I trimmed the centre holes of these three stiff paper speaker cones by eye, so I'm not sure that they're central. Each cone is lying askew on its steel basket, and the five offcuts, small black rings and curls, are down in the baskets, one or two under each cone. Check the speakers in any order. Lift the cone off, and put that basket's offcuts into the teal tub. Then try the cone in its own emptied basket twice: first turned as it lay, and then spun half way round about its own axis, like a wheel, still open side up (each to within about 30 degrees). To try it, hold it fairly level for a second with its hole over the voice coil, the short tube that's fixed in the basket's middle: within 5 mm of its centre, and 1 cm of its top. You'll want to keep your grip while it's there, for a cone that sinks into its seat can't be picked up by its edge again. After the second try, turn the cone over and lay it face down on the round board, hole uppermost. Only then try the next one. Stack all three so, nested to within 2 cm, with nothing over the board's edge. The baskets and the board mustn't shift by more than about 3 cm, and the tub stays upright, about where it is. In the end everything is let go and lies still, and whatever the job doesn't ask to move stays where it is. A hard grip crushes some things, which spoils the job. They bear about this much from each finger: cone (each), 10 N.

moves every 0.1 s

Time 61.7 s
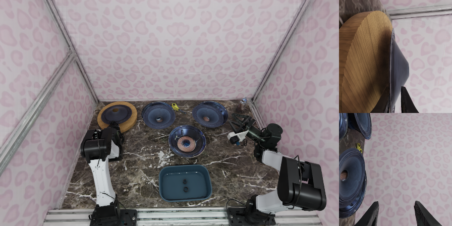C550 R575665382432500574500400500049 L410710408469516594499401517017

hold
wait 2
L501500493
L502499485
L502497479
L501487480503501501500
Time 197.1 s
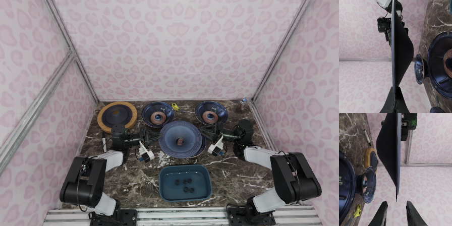C550 R535666365404501526499400500025 L490667356599498516502600499002

R540499525500521501506 L488499510500492501500
R547499523500522501506 L476499520499483501500
R554499523500522501510 L464498529490474498500
R555497521500522501507 L457500534482468495500
R555497520500521501510 L459502534471468488500
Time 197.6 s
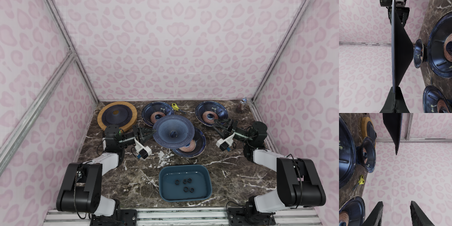C550 R554666374415501552499400500038 L481666363593499538504600492002

R554498519500521501507 L462502533465469483500
R555498519500521501510 L464502531461471478500
R555499519500521501506 L464502530461472475500
R537499513500515501500 L465502528461473471500
R520499507500509501500 L465503527462473468500
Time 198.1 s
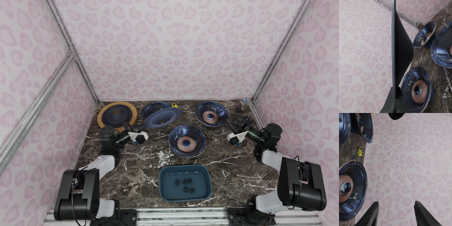C550 R574665381431500572499400500049 L469666373575501566537582457002

R507499503500504501500 L465502525464474466500
R503500501 L465501524466474464500
R502500501 L465500524468474462500
R502500501 L465498524470474461500
R502500501 L465495524473474459500
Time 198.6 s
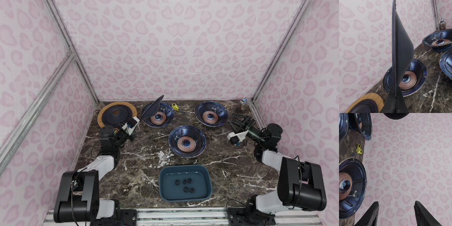C550 R575665381432500573500400499049 L459669381554508584577535447002

L464491525477473458500
L466488525480474457500
L468489524482474456500
L468492524484475455500
L468497524485475454500
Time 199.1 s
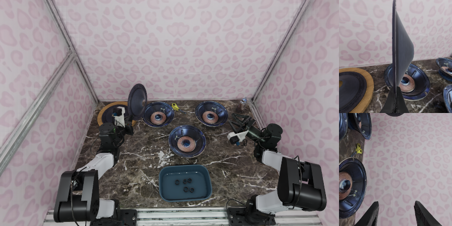C550 R575665381432500574500400500049 L449668388532511594593478471002

L468502525487475453500
L468503524489474453500
L469503524492474453500
L470502523495474452500
L470505523498474452500
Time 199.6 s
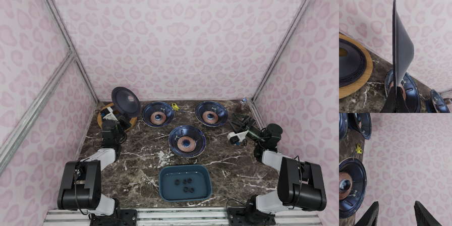C550 R575665381432500574500400500049 L439674396510517598569428506002

L470507523501474452500
L468509523504475452500
L466510523508475452500
L464515525510478454500
L462520527512480457500
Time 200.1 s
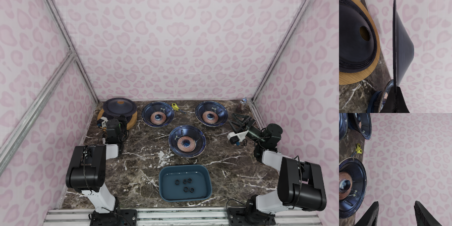C550 R575665381432500574500400500049 L430688403493523597515404524002

L463518526512484471500
L467514525512488483500
L478497518512492493500
L486486513511495497500
L491480508510497500500
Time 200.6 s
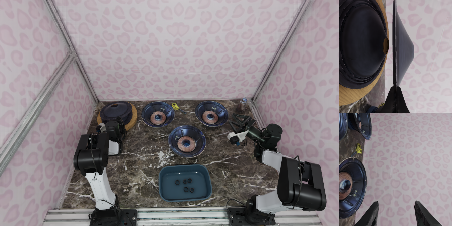C550 R575665381432500574500400500049 L422697408486522596492403521002

L492482507509497501500
L492485506507498501500
L493487506506498501500
L494491504504498501500
L496496503
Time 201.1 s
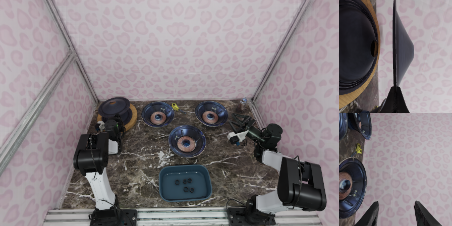C550 R575665381432500574500400500049 L420693410484515597492401514002

L498501501
L499502500
hold
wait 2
L500513500
L499523499
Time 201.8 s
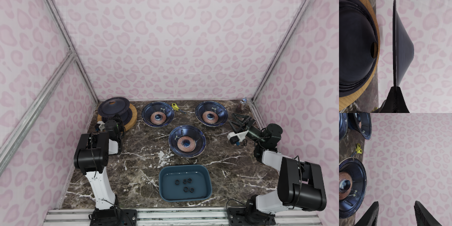C550 R575665381432500574500400500049 L420694410483515597492401514002

L500524499
L500522498
L502515498
L502515498
L502514497
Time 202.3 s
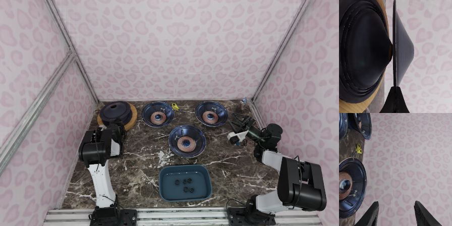C550 R575665381432500574500400500049 L420703410483516597492401515002

L502511497
L502508497
L502510497
L502513497
L502513497
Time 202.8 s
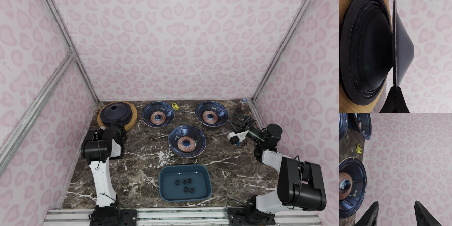C550 R575665381432500574500400500049 L420707410483515597492401514002

L502512498
L502508498
L502504498
L502501499
L502501498
